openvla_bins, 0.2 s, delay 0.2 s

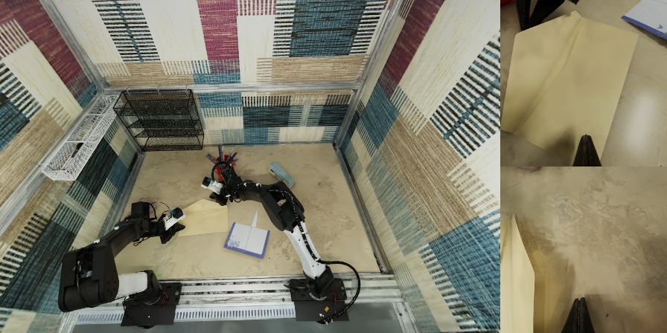R -184 145 1024, -74 28 61, 23 -75 62, 0. L -293 261 906, 63 17 76, 48 68 -55, 0. Camera 906, -2 -63 -78

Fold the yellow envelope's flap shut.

128 128 128 128 128 128 0 128 127 128 129 129 128 0
